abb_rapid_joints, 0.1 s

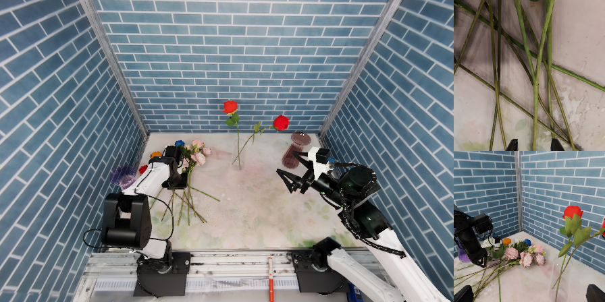R joints 24 36 48 -11 -24 0, 213 -137 400, 67 74 1, 74 -67 1, 92. L joints -5 86 60 -52 1 -5, 298 278 104, 20 -3 -98, 0 -100 3, 26. Camera -145 73 876, 65 -2 -76, -1 -100 1
T_ROB_R: MoveAbsJ [24.5,36.1,47.8,-10.9,-23.8,-0.2], vmax, fine, tool0;
T_ROB_R: g_MoveTo 92.3;
T_ROB_L: MoveAbsJ [-4.8,86.4,59.9,-51.9,1.0,-5.1], vmax, fine, tool0;
T_ROB_L: g_MoveTo 26.1;

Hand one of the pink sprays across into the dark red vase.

T_ROB_R: g_MoveTo 92.4;
T_ROB_L: MoveAbsJ [-5.3,87.4,57.1,-46.6,0.8,-5.6], vmax, fine, tool0;
